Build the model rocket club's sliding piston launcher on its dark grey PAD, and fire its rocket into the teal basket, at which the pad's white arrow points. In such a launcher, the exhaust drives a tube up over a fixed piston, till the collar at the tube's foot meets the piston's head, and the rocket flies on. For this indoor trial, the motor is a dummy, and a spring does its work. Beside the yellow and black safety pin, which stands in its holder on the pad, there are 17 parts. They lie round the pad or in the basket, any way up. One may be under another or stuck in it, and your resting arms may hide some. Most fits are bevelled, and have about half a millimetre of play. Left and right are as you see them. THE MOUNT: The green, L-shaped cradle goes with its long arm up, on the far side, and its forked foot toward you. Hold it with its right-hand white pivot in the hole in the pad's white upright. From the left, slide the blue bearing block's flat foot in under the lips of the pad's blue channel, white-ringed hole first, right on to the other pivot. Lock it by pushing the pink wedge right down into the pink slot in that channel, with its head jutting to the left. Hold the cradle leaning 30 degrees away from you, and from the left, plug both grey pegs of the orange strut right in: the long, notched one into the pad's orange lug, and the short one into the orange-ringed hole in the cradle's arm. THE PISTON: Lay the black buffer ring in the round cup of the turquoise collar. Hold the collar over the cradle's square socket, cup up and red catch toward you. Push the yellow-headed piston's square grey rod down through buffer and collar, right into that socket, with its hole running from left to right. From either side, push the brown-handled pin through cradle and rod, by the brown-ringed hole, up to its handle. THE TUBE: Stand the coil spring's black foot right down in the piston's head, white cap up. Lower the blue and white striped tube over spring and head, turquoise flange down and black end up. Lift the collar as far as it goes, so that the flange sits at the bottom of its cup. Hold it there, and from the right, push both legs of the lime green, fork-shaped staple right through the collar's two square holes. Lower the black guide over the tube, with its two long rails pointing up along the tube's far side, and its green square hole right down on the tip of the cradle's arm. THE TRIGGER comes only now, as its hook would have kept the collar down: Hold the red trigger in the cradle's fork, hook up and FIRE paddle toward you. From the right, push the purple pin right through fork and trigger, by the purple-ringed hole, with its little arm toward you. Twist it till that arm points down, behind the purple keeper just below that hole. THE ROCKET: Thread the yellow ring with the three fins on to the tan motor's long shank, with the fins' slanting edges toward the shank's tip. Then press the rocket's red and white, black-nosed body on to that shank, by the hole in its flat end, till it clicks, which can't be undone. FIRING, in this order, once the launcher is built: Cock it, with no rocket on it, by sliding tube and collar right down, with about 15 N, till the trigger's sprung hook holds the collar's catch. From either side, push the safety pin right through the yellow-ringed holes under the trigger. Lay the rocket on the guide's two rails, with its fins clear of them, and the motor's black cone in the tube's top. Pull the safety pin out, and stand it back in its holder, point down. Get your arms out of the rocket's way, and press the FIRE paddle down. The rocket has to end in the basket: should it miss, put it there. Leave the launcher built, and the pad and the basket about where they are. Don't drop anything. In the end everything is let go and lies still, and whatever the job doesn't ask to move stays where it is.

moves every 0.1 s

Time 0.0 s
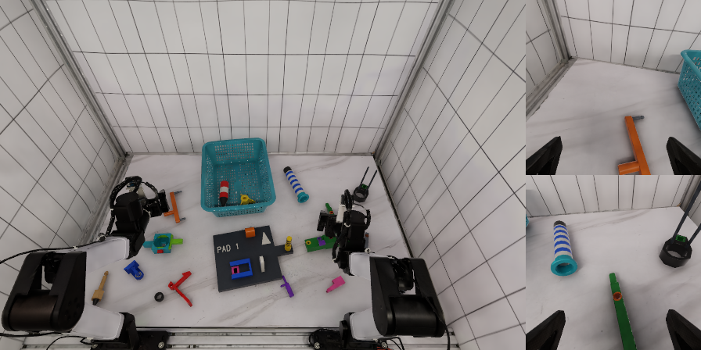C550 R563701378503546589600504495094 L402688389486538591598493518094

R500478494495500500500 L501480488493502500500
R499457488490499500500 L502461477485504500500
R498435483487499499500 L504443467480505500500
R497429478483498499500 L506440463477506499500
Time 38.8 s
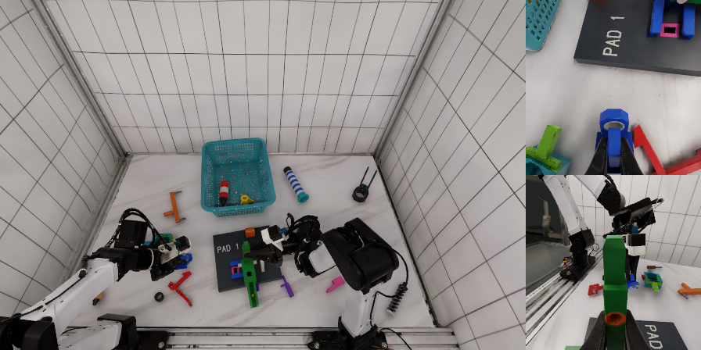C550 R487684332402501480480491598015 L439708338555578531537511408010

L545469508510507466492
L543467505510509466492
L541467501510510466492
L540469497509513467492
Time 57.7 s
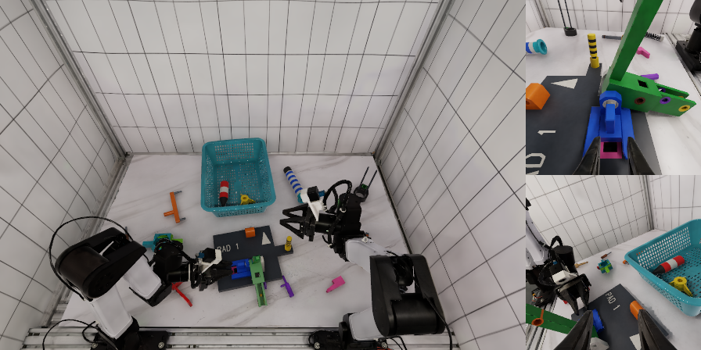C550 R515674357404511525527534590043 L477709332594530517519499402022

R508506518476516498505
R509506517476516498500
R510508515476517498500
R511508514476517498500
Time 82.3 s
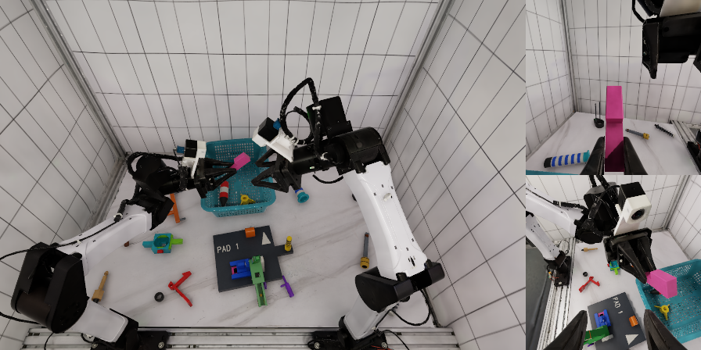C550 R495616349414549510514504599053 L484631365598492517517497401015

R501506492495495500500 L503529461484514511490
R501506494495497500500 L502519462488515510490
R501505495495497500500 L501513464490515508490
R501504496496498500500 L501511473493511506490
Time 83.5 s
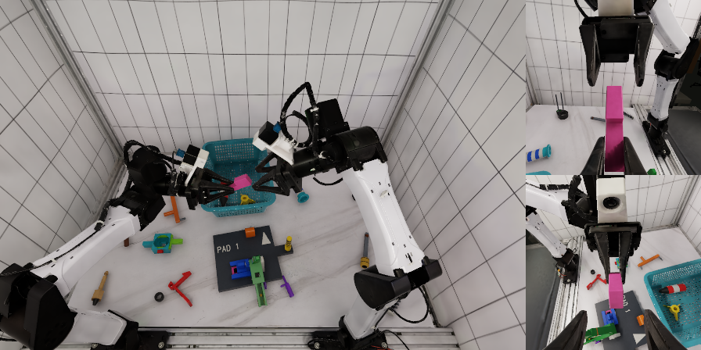C550 R496619347414550505511510599053 L484628348600502491491492401015

R501497499 L500501499499505502490
R501497499 L501506501498503502490
R501497499 L501510503497502502490
R500497499 L501511504496501502490
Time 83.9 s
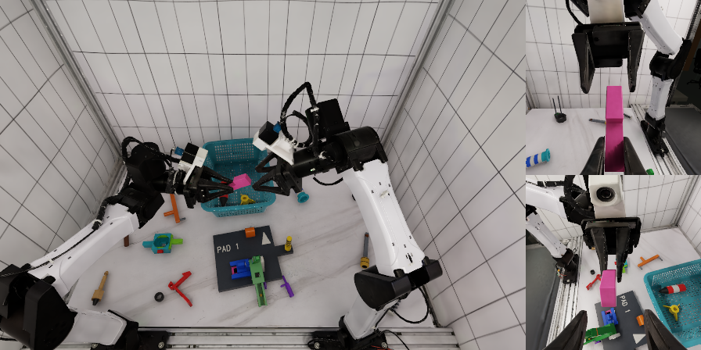C550 R496618347413550505511509599053 L484626347599502489489494401015

R500498500 L501511504496501502490
L501511504496501502490
L501509504497501502490
L500506503
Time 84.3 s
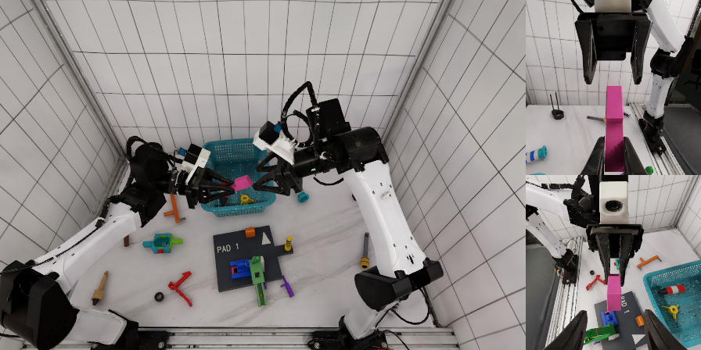C550 R496618347413550505511508599053 L485629348599504488488490401015

L499502501
L499498500
L499497500
L500497500
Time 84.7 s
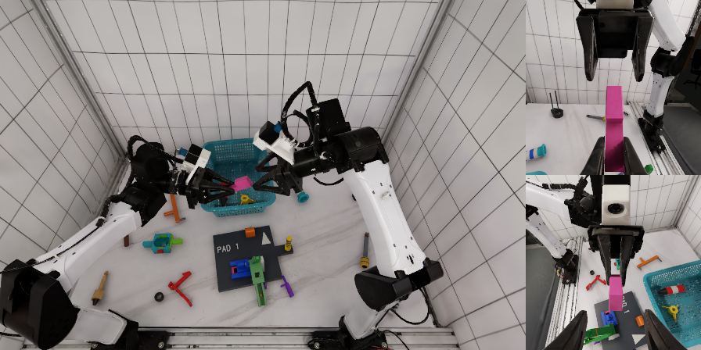C550 R496618347413550505511508599053 L484629348599504487488490401015

hold
hold
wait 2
R494504501
R489507501500501501500
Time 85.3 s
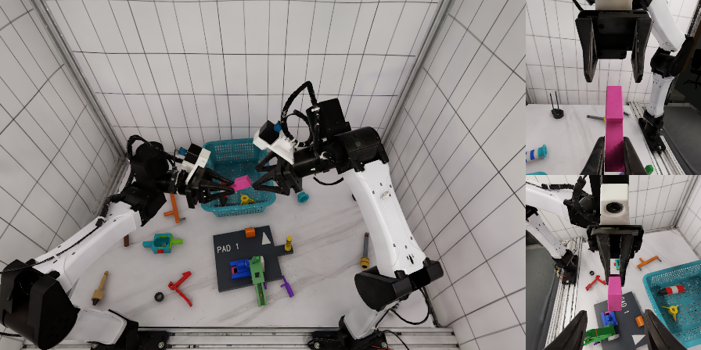C550 R495618347413549506511509599053 L484629348599504487488491401015

R487510502
R489507501
R490502502503501501500
R491501501503501500500
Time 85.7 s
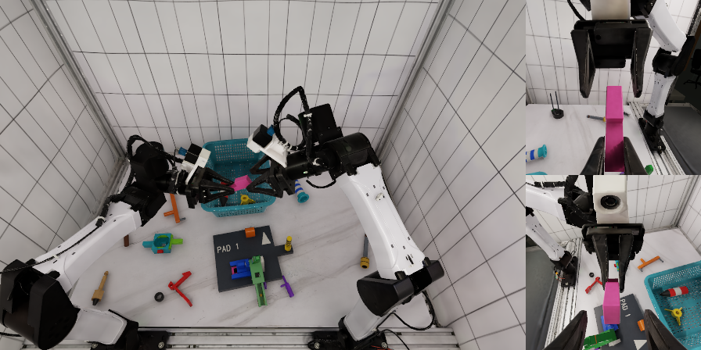C550 R492621348413549505512510599053 L484629348599504487488491401015

R491503500
R492503500
R492504500
R492505500
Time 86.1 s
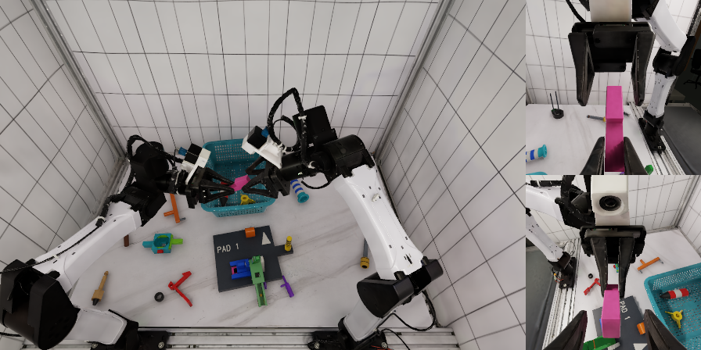C550 R490622348413549506512509599053 L484629348599504487488491401015

R493504499
R496502499
hold
hold
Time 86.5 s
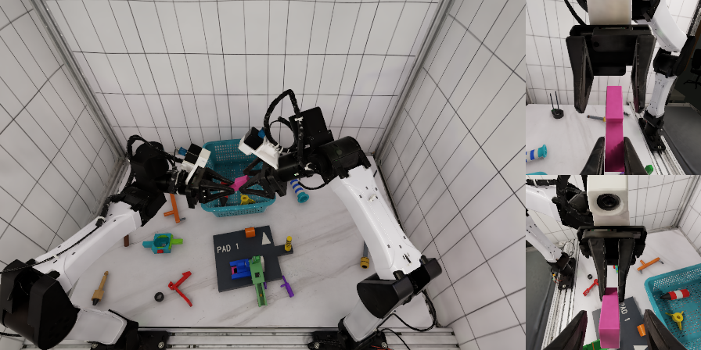C550 R488623349413549506512509599053 L484629348599504487488491401015

R500500498
R500500498
R500500498
hold
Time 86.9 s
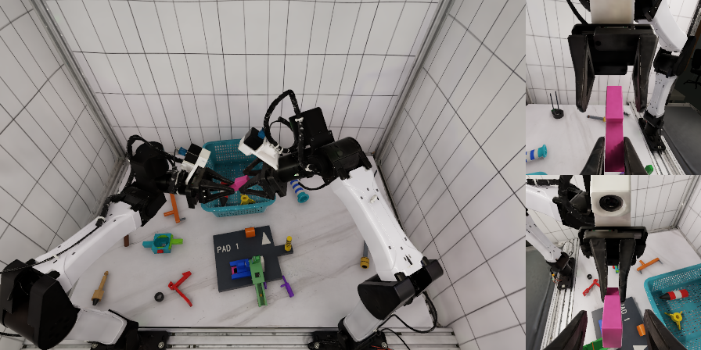C550 R488622348413549507512508599053 L484629348599504487488491401015

hold
hold
hold
hold
R500501500500500501460
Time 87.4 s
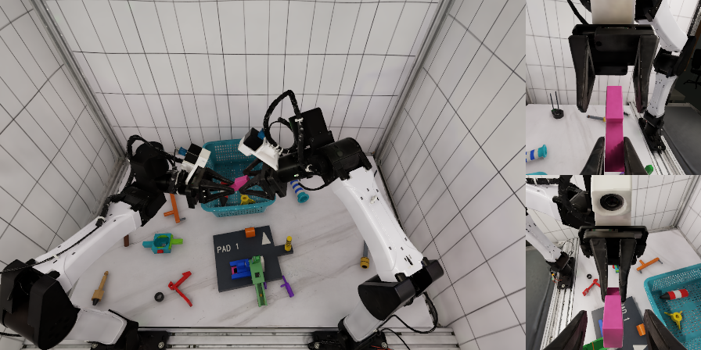C550 R488623348413549507512508599044 L484629348599504487488491401015

R500500500500500501460
R500500500500500501471
R500498501500500500491
R500498501500500500492
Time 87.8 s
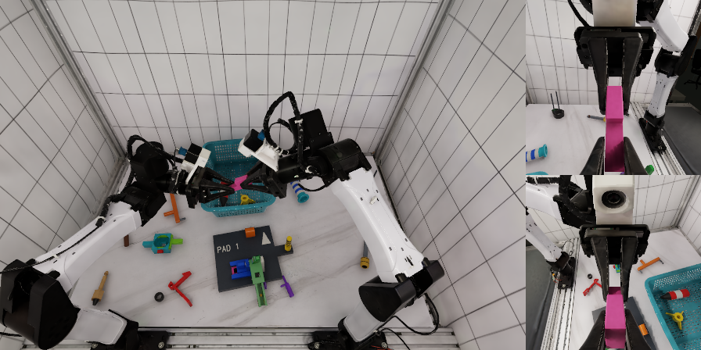C550 R488623348413549506512508599015 L484629348599504488488491401015

R500498501500500500492
R500498501
R500498501
hold
hold
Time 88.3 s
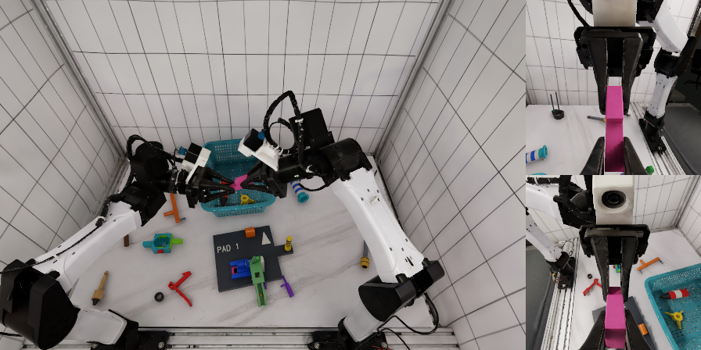C550 R488623347413549507512508599015 L484628348599504487488491401015

L499502500
L499502500
L499502499
L499502499
L499502499
L499502499
L499502499
L499502499
L500502499
L500502499
hold
L500502499
hold
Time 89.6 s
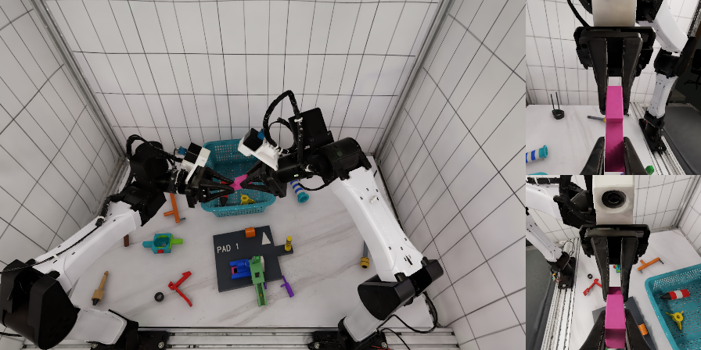C550 R488623348413549506512508599015 L484628348599504488488491401015

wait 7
L500501499500500500524
L500501499500500500524
L487500501499500500518
R501502499 L474494503
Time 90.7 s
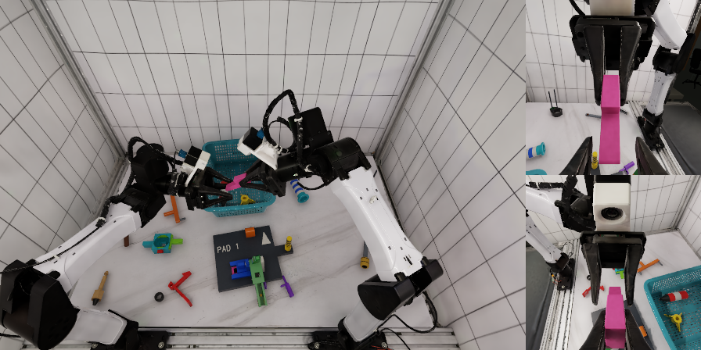C550 R487622348413549507512508599015 L484630348599505487487490401037

R501502498 L467490512500497501500
R501502498 L468488517500495502500
R496510485497499495490 L484486520500493505500
R491517473495499491490 L496486523500491507500
